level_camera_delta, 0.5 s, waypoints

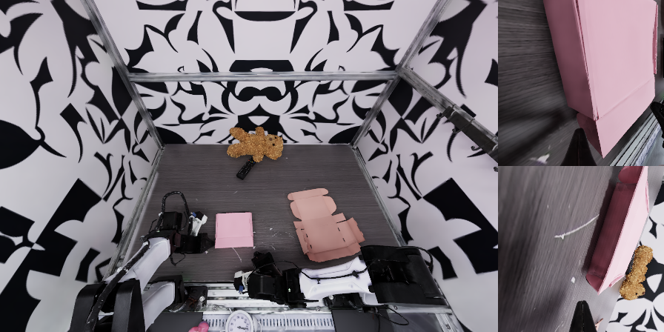R 33 757 178, -36 62 70, -30 -78 54, 0. L -143 768 220, 65 74 20, 76 -63 -14, 0. Camera 802, 0 78 62, 100 0 0

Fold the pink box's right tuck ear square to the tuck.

R493497503510562523514
